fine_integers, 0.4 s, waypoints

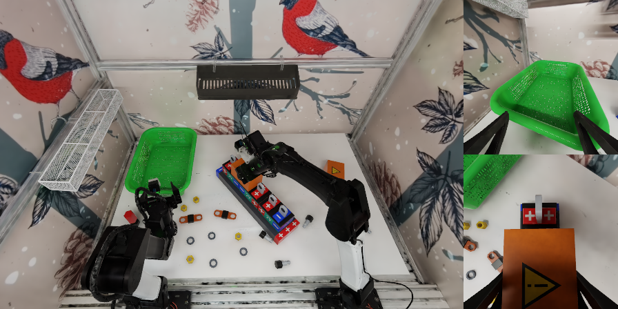R 419 4 142, 38 29 -88, 59 -81 0, 72. L 354 340 135, 94 32 -11, 32 -95 -2, 90. Camera -111 72 887, 64 -1 -77, -2 -100 0
41860,427,14246,-27570,-9004,-7022,7179,35402,34033,13467,-21602,-3379,-19182,9040

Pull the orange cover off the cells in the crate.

41791,419,19889,-27501,-9004,-7273,3078,35403,34034,13472,-21600,-3381,-19185,9040
